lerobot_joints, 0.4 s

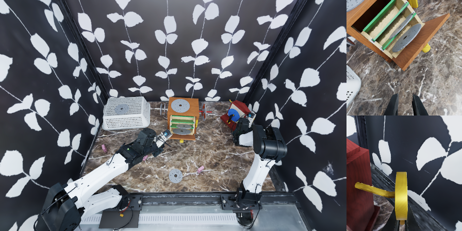R joints -9 113 45 50 42 0, 435 -482 99, 60 -77 -24, -74 -64 21, 10. L joints -38 61 43 -21 -1 22, 260 105 177, 61 -47 -64, -75 -59 -28, 20. Camera -122 56 856, 64 -1 -77, -1 -100 1
{"right_j1.pos": -8.9, "right_j2.pos": 113.3, "right_j3.pos": 45.3, "right_j4.pos": 50.4, "right_j5.pos": 41.5, "right_j6.pos": -0.5, "right_grip.pos": 10, "left_j1.pos": -38.1, "left_j2.pos": 60.7, "left_j3.pos": 43.0, "left_j4.pos": -20.7, "left_j5.pos": -1.0, "left_j6.pos": 22.1, "left_grip.pos": 21}

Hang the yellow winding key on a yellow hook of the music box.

{"right_j1.pos": -7.3, "right_j2.pos": 115.7, "right_j3.pos": 48.3, "right_j4.pos": 49.1, "right_j5.pos": 42.9, "right_j6.pos": 0.3, "right_grip.pos": 0, "left_j1.pos": -38.1, "left_j2.pos": 60.7, "left_j3.pos": 43.0, "left_j4.pos": -20.7, "left_j5.pos": -1.0, "left_j6.pos": 22.1, "left_grip.pos": 21}
